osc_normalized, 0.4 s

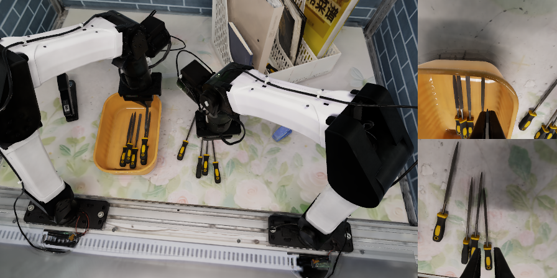R 217 -56 83, 11 5 -99, 17 -98 -3, 16. L 297 140 88, -1 1 -100, 12 -99 -1, 5. Camera -96 -63 710, 43 3 -90, 9 -100 0

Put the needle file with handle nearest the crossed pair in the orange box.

[-0.041, 0.049, -0.084, -0.032, 0.097, -0.018, 0.63, 0.005, 0.074, -0.008, 0.009, -0.054, -0.017, 1.00]
